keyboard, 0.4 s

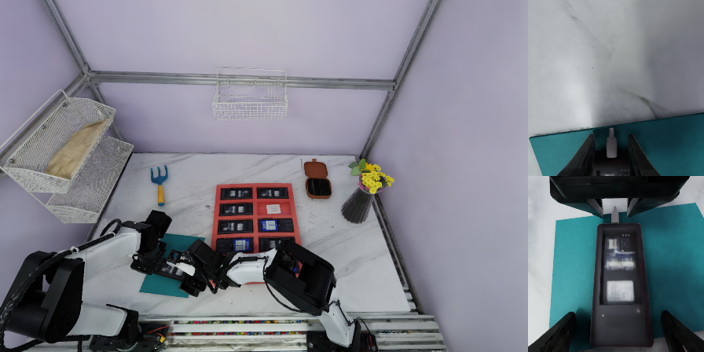R -224 842 289, -67 73 16, 24 1 97, 81. L -353 839 318, -25 97 6, 23 0 97, 32. Camera 862, 3 76 65, 100 -3 0

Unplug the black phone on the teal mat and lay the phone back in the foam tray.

R> x2 L> r1 x1
